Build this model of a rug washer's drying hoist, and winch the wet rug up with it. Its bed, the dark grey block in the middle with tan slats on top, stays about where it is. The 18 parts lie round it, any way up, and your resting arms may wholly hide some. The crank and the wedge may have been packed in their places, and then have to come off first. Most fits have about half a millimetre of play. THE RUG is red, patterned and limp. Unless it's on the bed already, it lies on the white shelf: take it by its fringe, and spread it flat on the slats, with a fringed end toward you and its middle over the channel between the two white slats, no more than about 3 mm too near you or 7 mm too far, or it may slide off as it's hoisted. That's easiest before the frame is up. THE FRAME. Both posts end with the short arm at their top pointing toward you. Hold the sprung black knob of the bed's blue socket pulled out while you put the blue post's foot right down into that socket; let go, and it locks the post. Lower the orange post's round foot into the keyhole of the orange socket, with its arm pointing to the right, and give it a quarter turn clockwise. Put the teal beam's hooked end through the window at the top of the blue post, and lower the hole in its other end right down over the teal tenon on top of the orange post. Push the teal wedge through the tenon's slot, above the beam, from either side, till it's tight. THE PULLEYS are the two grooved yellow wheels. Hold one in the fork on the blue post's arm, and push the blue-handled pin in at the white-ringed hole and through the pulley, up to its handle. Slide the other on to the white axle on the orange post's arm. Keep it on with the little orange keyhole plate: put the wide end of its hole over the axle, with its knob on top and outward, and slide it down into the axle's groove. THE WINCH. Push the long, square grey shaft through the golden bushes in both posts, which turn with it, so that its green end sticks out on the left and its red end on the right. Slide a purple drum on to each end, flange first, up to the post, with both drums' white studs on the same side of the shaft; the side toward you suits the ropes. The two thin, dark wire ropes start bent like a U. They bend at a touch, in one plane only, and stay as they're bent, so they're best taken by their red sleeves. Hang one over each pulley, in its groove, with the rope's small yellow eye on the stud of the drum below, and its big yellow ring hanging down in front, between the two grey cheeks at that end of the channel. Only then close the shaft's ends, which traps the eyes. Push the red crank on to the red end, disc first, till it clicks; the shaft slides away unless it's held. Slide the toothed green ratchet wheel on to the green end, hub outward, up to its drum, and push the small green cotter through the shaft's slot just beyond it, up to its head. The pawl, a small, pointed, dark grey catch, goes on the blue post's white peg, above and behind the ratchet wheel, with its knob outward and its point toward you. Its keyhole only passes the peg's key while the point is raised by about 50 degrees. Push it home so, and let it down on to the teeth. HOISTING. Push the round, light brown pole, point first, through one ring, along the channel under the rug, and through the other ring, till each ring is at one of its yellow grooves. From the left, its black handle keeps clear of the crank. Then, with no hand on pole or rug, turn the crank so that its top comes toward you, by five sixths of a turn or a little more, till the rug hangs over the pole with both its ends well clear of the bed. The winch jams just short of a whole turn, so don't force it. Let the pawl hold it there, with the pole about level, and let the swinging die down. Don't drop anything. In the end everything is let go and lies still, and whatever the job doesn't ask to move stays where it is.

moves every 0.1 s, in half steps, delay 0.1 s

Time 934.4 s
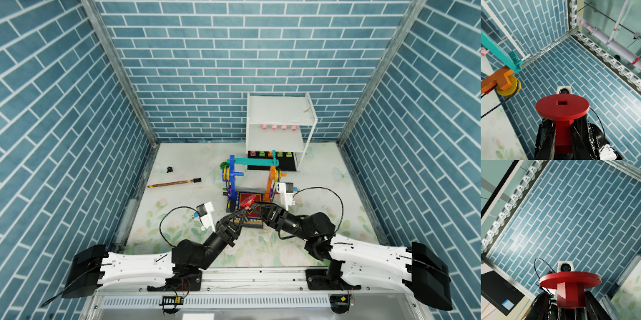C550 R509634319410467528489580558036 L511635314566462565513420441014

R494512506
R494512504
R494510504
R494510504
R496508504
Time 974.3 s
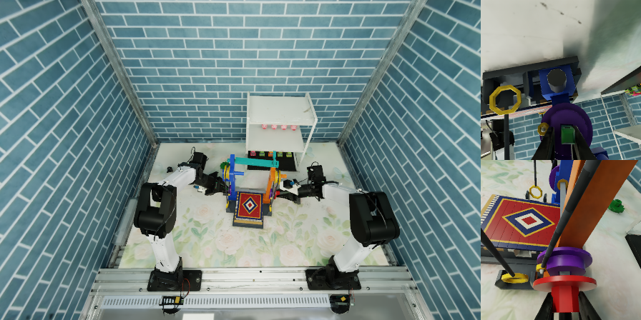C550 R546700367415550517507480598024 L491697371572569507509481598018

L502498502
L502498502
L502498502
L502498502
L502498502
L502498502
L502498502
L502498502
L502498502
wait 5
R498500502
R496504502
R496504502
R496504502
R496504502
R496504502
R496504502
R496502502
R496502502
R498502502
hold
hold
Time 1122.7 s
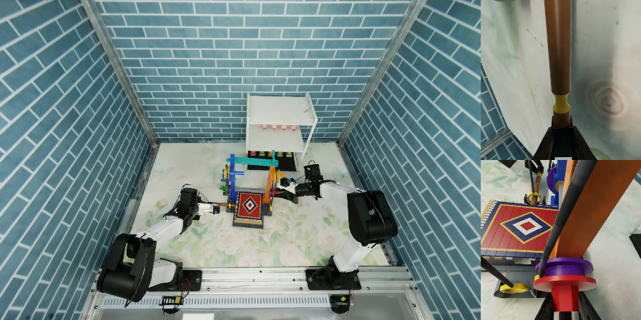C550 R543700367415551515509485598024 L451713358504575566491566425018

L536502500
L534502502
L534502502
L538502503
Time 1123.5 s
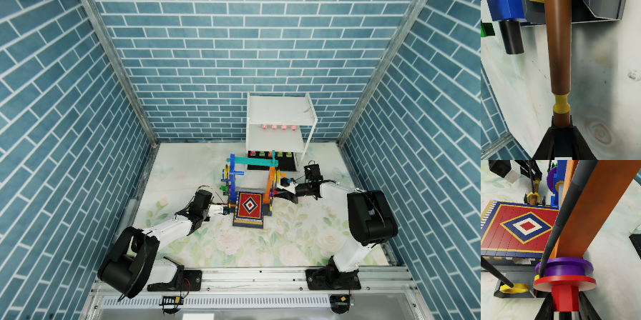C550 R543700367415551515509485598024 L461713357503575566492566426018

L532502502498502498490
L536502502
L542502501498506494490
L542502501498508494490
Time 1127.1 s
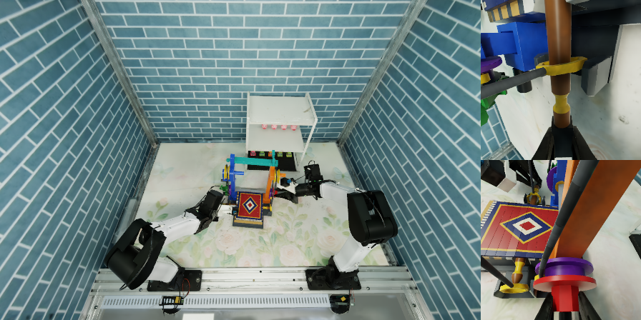C550 R543700367415551515509485598024 L471713357507575566492566425018

L506504500500494506490
L502504500500494506490
L502504500502494506490
L504504500500494506490
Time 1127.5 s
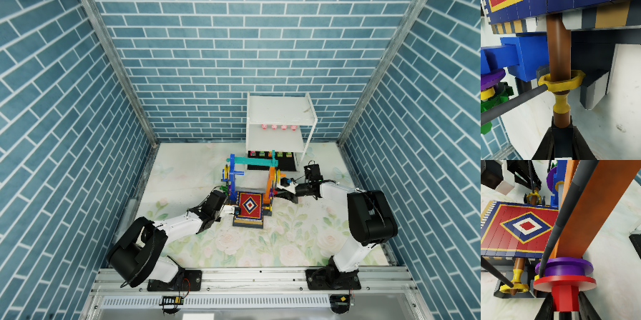C550 R543700367415551515509485598024 L474713357507575566492566425018

L504504500500494506490
L506506500500494506490
L506506500500494506490
L502504500502494506490
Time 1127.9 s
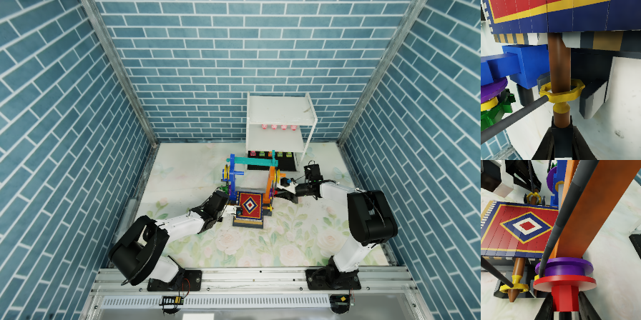C550 R543700367415551515509485598024 L476713357507575566492566425018

L498504500502494506490
L492504501502494506490
L492504501500494506490
L492504501500494506490
L492504501500494506490
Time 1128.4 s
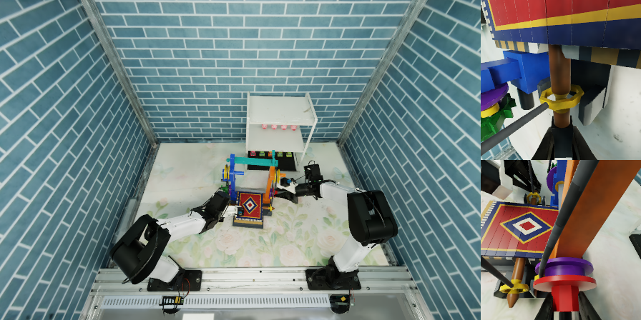C550 R543700367415551515509485598024 L477713357507575566492566425018

L492504501500494506490
L490504501500494506490
L488504501500494504490
L488502501500494504490
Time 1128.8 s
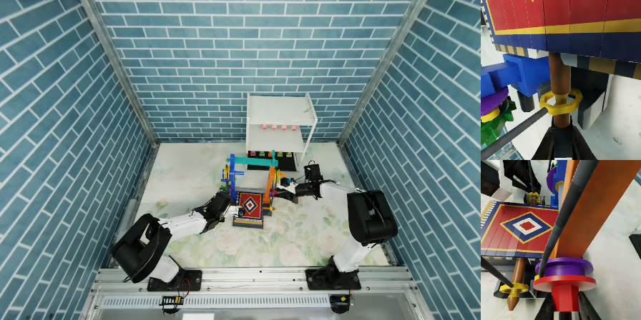C550 R543700367415551515509485598024 L478713357506575566491566426018

L488502501500494504490
L488502501500494504490
L488502501
L490502501
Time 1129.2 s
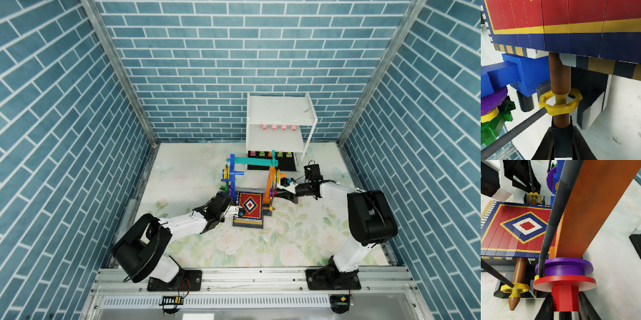C550 R543700367415551515509485598024 L477713356505575566491566425018

L490502501
L492502503
L492502503
L492502503
L492502503
L494502500
L494502500
L496502500
L494502500
L496500500
L494500500
L496500500
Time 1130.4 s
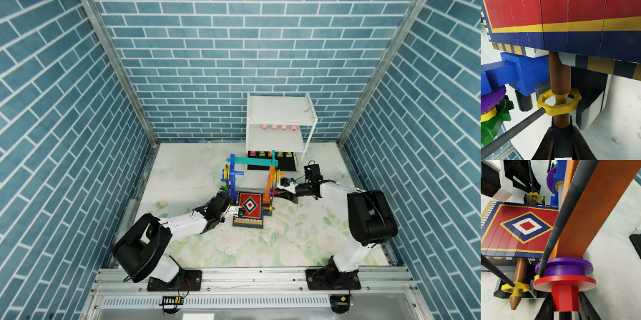C550 R543700367415551515509485598024 L477714356505575566492566425018

L496500500500500502516
L496500500500500502516
L498500500500500500514
L510494503501504492500
L516492505503504490500
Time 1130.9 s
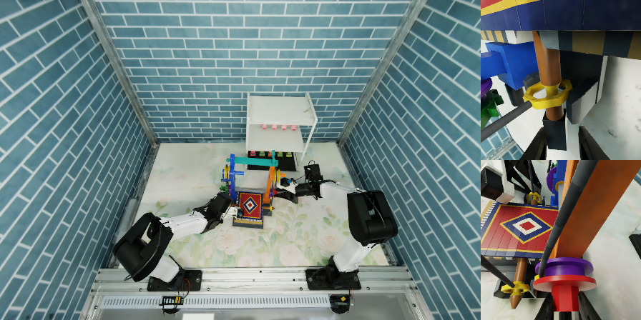C550 R543700367415551515509485598024 L475715356500576565489565424032

L516492505503504490500
R500502498 L513474489503504490500
R500504498 L510458473503504492500
R502504498500500500515 L484446469502502494500
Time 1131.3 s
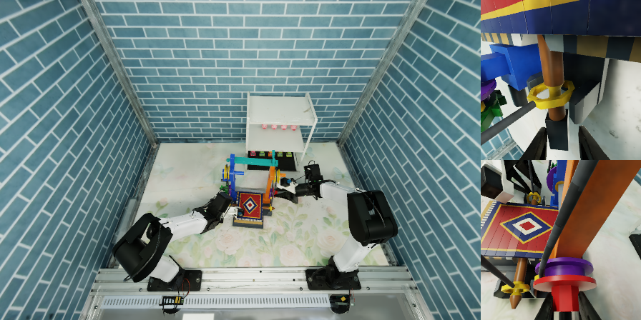C550 R543700367415551515509485598024 L475713356501575566490566425032

R502504500500500500515 L458446471
R514498497498500500514 L430464479
R527498490496502496500 L415476486492500503500
R537500485494502494500 L421486487490504505500
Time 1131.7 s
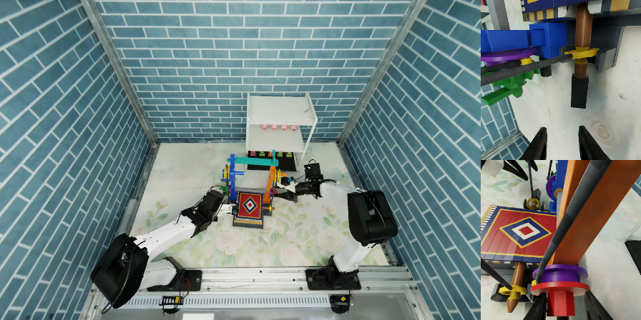C550 R543698368414548516508482598038 L468703354503572569494569428032

R545508481487502493491 L429484487490510505500
R547512481485502493491 L435482488492512503500
R549516483484502493495 L441482490494512502500
R537522478484500493500 L467488490494514500500
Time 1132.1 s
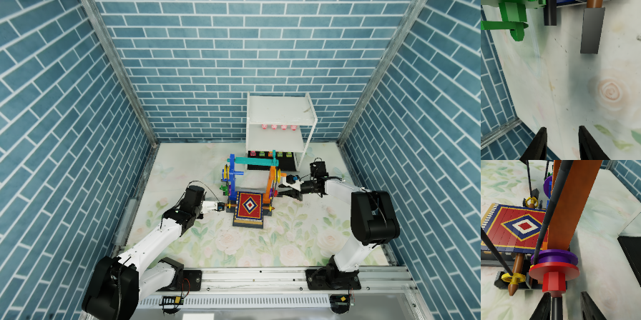C550 R548696369414548517509482598030 L453699354500573568495568427032

R530536474478500493500 L479490491494514500500
R528548474472500494500 L482486495496512498500
R530554476470500494500 L478478499498510498500
R529550478472500494500 L482472503502510498500
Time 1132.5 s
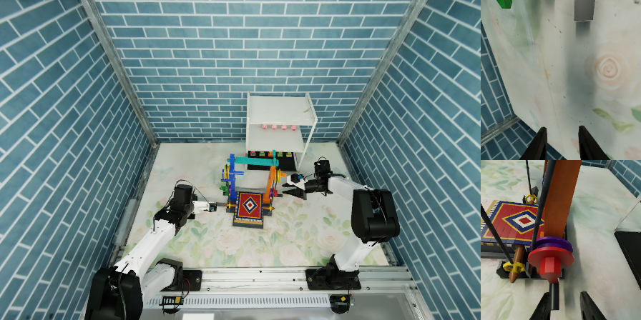C550 R553696370414548515509484598030 L447699353500576565493565424032

R522542474474500494500 L490472505502510498500
R518538473476500496500 L494474504504508496500
R518536473476500496500 L496474504504508496500
R518538473476500496500 L496474504504506496500
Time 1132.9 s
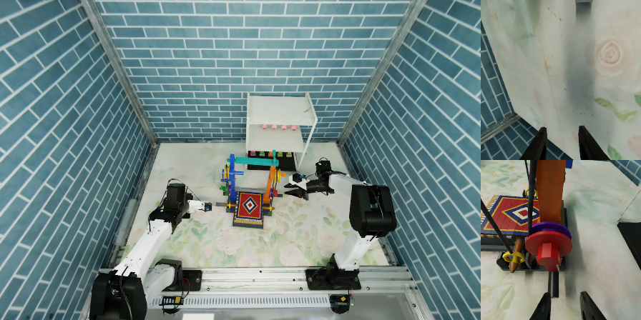C550 R555699371414549513508489599030 L443697353501576565492565424032

R518538475476500494500 L496472506504506498500
R516536473478500495500 L496474506504506498500
R512532473480500495500 L500476506504506498500
R510530471480500495500 L504478504504506496500
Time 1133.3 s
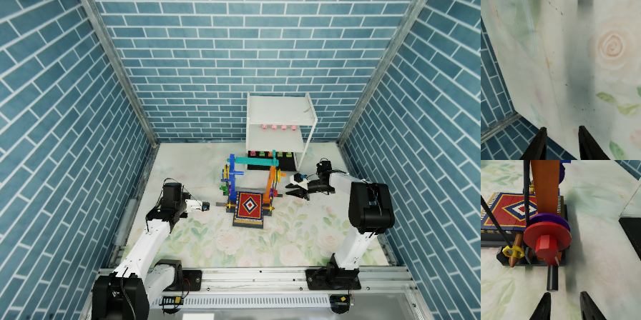C550 R557701371414549512508491599030 L441696353501576565492565424032

R508528471480500495500 L508480503504506496500
R508526471480502495500 L508478505504504496500
R508526471482502495500 L508478505504504496500
R506524476484502495500 L508478505
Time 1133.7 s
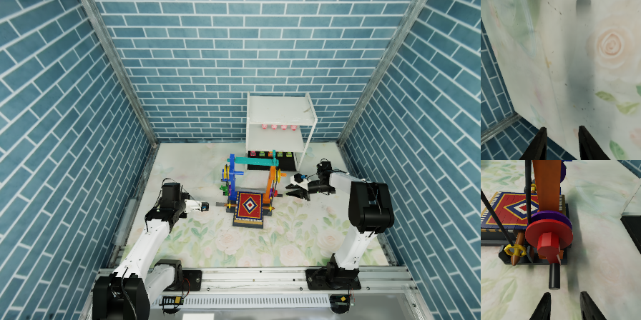C550 R557701370413549511508493599030 L440696353502576565491565424032

R505524478486500495500 L506482504
R503522482488500495500 L504492502
R503516488494500494500
R504508494
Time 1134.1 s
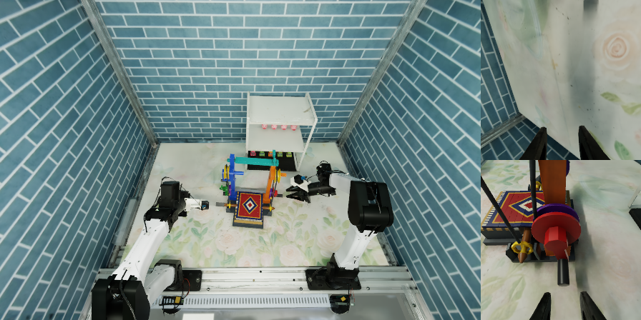C550 R558703368414550507508499600030 L441694354504575566491566426032

hold
hold
R500496504
R500496502
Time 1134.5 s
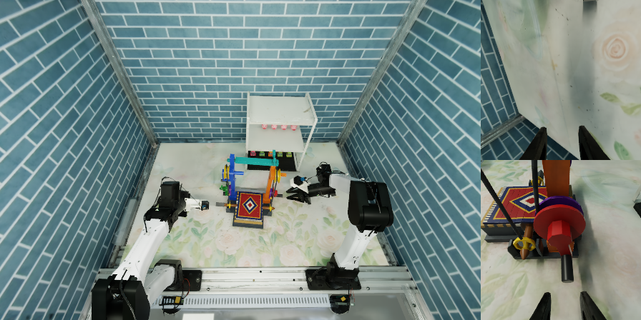C550 R558705367415552507508501600030 L442694354505575566491566425032

R500496502
R500496502
R500496502
R500496502
R500496502
R500496502
R500496502
R500496502
R500496502
R498496502
R498496502
R484504505
R474512506
R466518506
R464518504
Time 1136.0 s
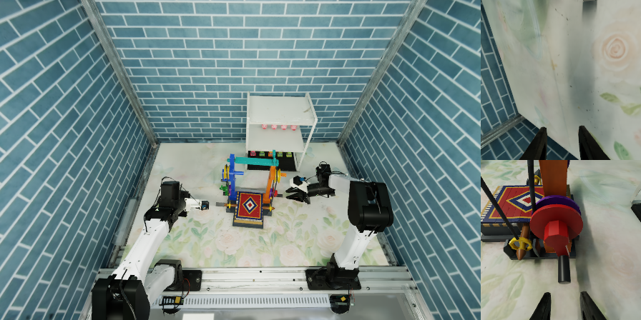C550 R557705368415552508508498600030 L442694354505575566491566425032

R470516508
R476516508
R480518505
R478520501
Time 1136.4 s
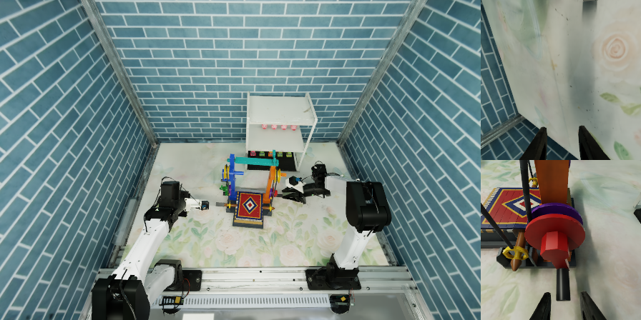C550 R553706369414551509508497600030 L442694354505575566491566425032

R478522499
R478522499
R484522501
R490520501
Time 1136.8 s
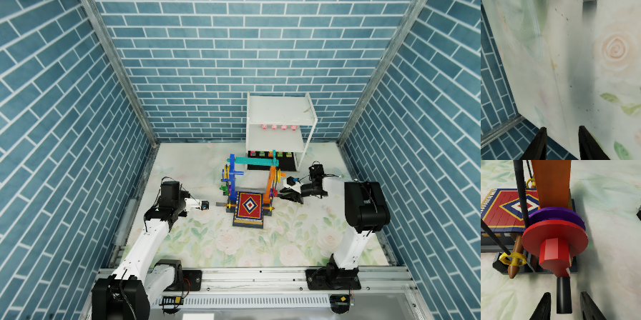C550 R551707369414551509508497600030 L442694354505575566491566425032

R494520498
R494520496494500498500
R494520496494500498500
R494520494494500498500
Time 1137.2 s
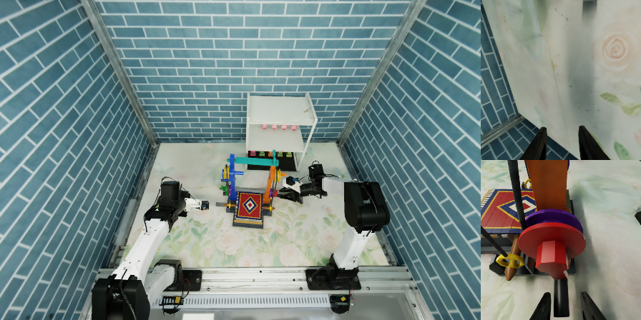C550 R550707369414551509509496600030 L442694354505575566491566425032

R494518494494500498500
R496514496
R500506500
hold
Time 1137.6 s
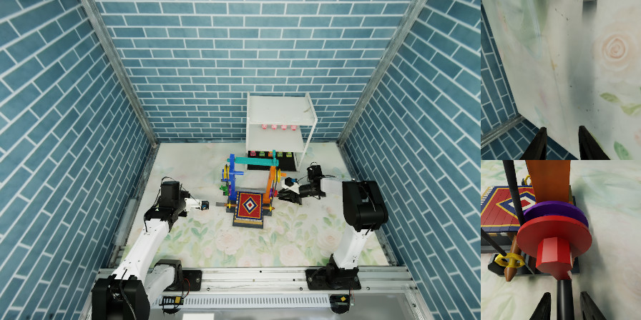C550 R549709369415552508509499600030 L442694354505575566491566425032

hold
hold
R500498500500500500471
R500498500500500500471
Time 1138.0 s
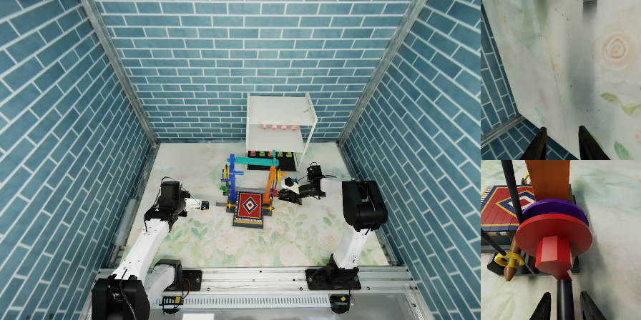C550 R549709369415552508509499600022 L442694354505575566491566425032

R500498500500500500488
R500498500500500500488
R500500502500500500488
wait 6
R501496508
R501494512
R501494516
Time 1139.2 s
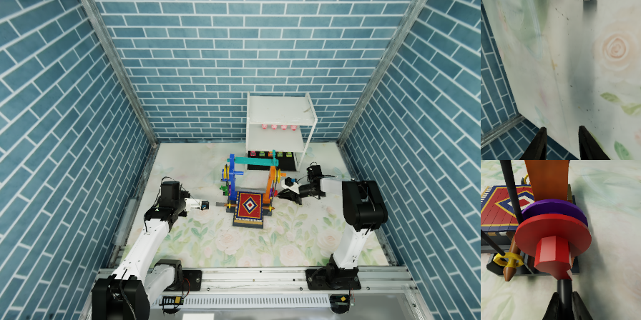C550 R549709369415552508509499600014 L442694354505575566491566425032

R501492516
R501490516
R501490516
R501488516
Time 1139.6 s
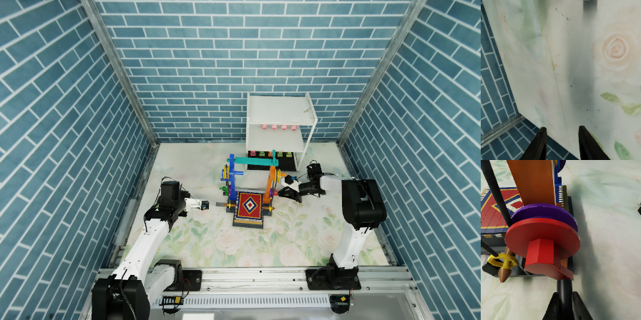C550 R550709371415552507509501600014 L442694354505575566491566425032

R501486518
R501486516
R501482516
R501482516
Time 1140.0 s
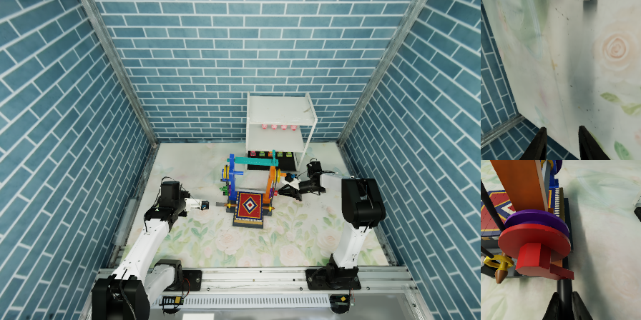C550 R550707372415552507509501600013 L442694354505575566491566425032

R501480516
R501478516
R501474516
R499474514
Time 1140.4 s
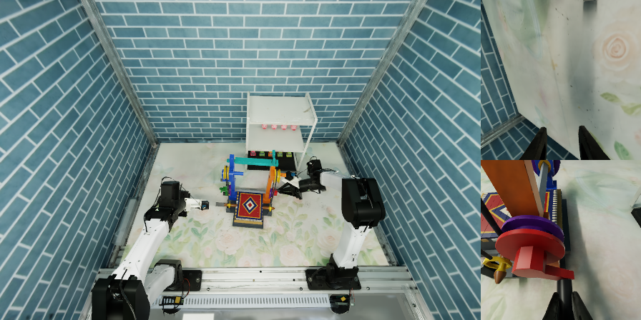C550 R550706374415553507509502600013 L442694354505575566491566425032

R499472514506500504490
R499470512506500504490
R499468512506500504490
R499462510506498504490
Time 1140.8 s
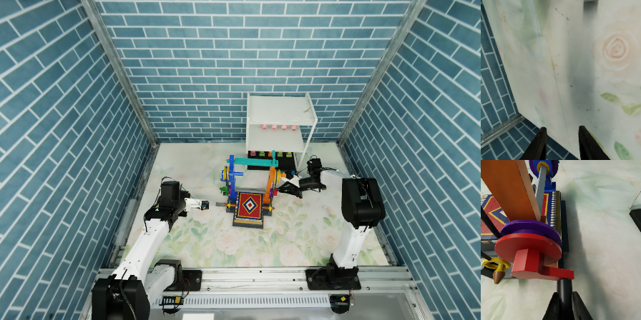C550 R550705374416553506509502600013 L442694354505575566491566425032

R499458510506498504490
R499458508508500503490
R496458504508500505490
R496454502508500505490
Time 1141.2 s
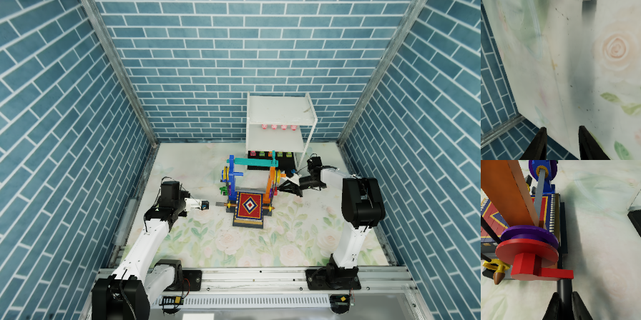C550 R550704375416554506509503600013 L442694354505575566491566425032

R498452502510498505490
R498446500510500505490
R498442498510500505490
R496440496510500505490
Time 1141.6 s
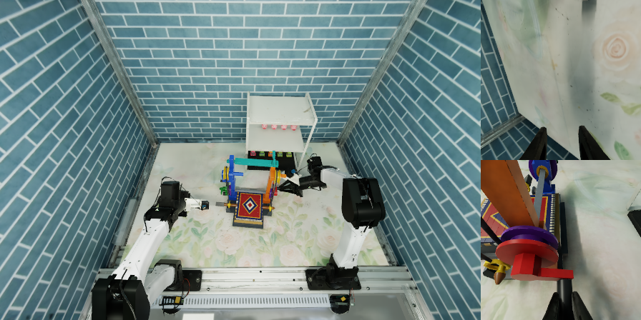C550 R550703375416554506509503600014 L442694354505575566491566425032

R495440492508498505490
R497444486506498506490
R497446484504498506490
R497446480504498506490
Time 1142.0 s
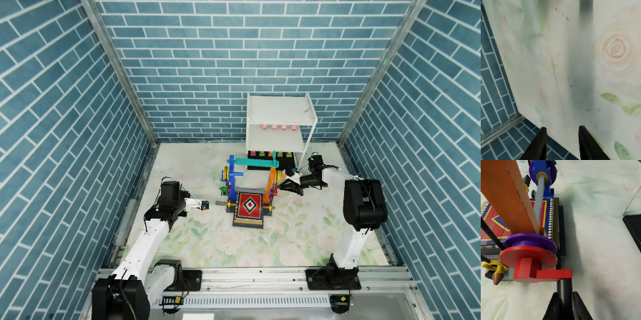C550 R550700375416554508510500600014 L442694354505575566491566425032

R496448476502498506490
R496452474502498506490
R496458470
R496462466
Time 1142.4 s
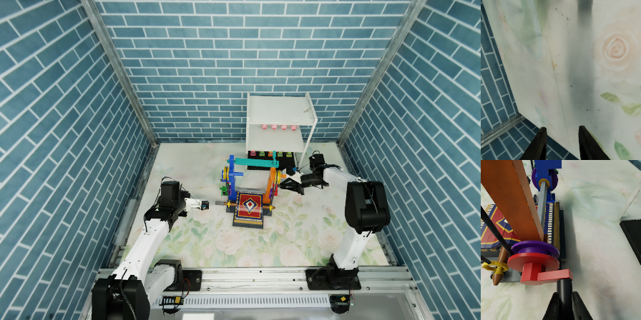C550 R550697374416554509509499600014 L441694354505575566491566425032

R496464466
R495470462
R495474460496498504490
R495476460496498504490
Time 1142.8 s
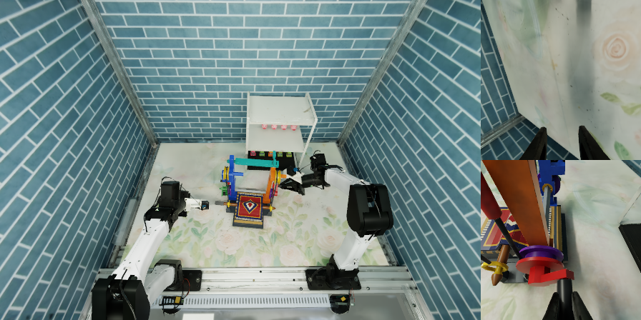C550 R550694373416553510509496599014 L441694354505575566491566425032

R495480456494498504490
R495484454494498504490
R495486456492498505490
R495490460490498505490
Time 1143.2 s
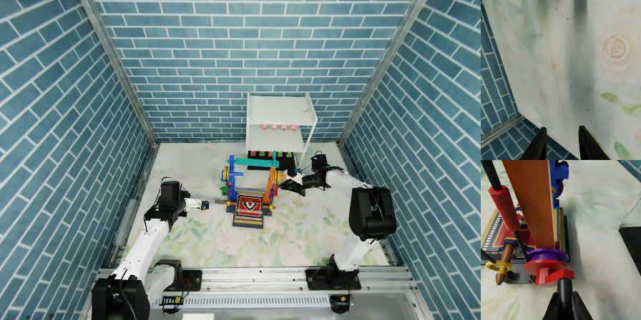C550 R550693371416553511509494599014 L441694354505575566491566425032

R496492464490498505490
R496492464490498505490
R496492466490498505490
R496492466488498505490
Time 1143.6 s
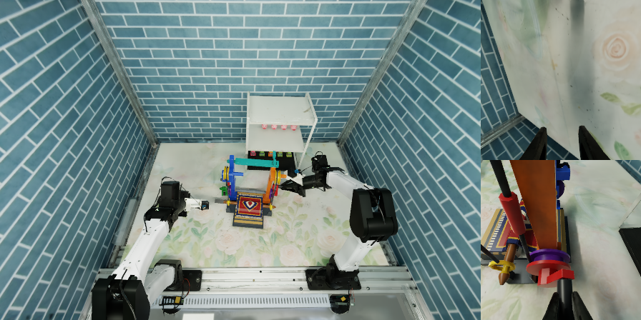C550 R550692370416553511510494599014 L441694354505575566491566425032

R496494470488498503490
R496496476490498503490
R497498484492500503490
R497500490
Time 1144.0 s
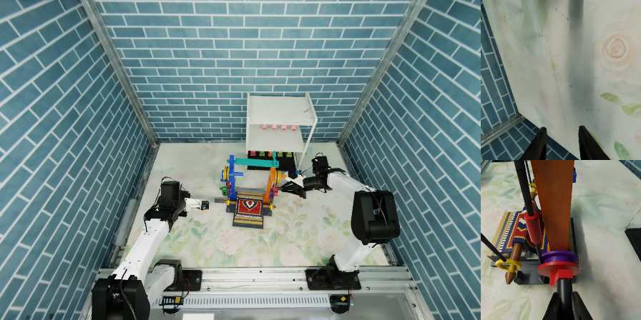C550 R550692367415552509509497600014 L441694354505575566491566425032

R498500496
hold
R498500504
R498500504
